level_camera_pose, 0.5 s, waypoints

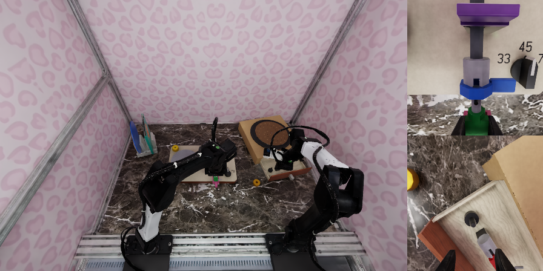R 382 788 463, -18 96 20, 31 -14 94, 39. L 51 776 408, 3 98 18, 100 -3 1, 22. Camera 888, -1 76 65, 100 1 0
R595697366482596520531486594039 L513694352503598518600497501022

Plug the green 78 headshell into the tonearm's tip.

R585694368467586538564492576034 L513694354505598520600495502016
